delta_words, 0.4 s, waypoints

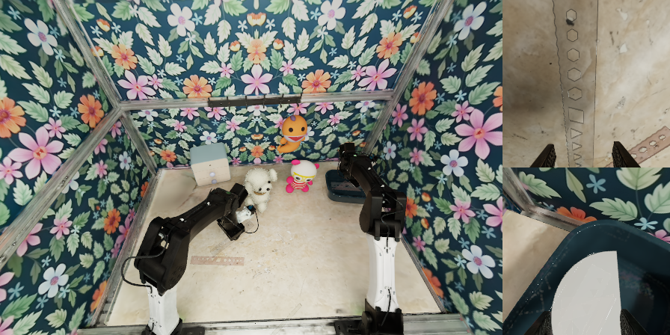R 482 743 620, 60 74 30, 41 3 -91, 55. L -98 776 367, 1 100 0, 64 -1 -77, 47. Camera 824, -2 73 69, 100 3 0

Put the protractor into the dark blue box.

R right 1 down 48 near 5 tipnear 3 close 41 L down 1 near 1 tipaway 0 open 1
